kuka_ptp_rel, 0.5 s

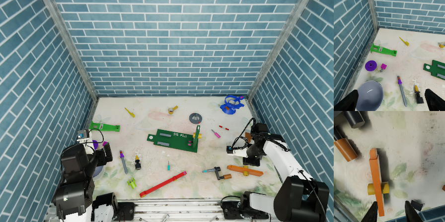R joints -11 73 49 -60 0 -86, 213 -344 99, 10 -1 -100, 96 -25 10, 38. L joints 13 29 55 -57 1 0, 187 342 296, 84 16 -52, 19 -98 1, 95. Camera -126 62 903, 64 -1 -77, -1 -100 1

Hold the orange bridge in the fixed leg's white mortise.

R: PTP_REL {A1 -0.18, A2 0.18, A3 0.08, A4 0.01, A5 -0.10, A6 -0.21}
R: GRIP(37.9)
